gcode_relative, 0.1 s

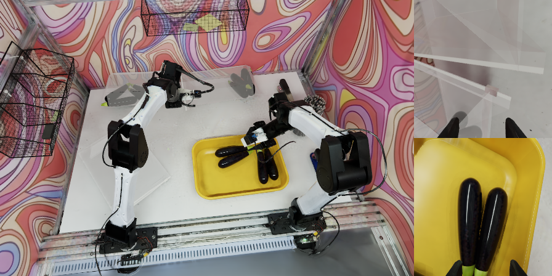R 284 -168 107, 0 66 -75, 90 33 28, 43. L 548 108 103, 52 -3 -85, -85 3 -52, 39. Camera -114 14 865, 50 -3 -86, -10 -99 -3

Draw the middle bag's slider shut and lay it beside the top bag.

T1 G91 G1 X-0.1 Y0.3 Z0.2 A0.3 B-0.1 C0.2 S43.7
T2 G91 G1 X-0.4 Y0.1 Z0.4 A-0.1 B0.1 C-0.2 S40.0
